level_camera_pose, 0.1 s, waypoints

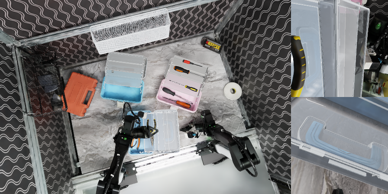R 237 1219 0, -88 46 -12, -27 -28 92, 0. L 49 1096 -7, 88 47 9, 47 -88 3, 45. Camera 1246, 0 98 17, 100 0 0
R559805250412546488473472592000 L512774248588547509547412503045

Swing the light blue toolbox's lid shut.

R559805250412546488473471592000 L513776247588547509547412505046
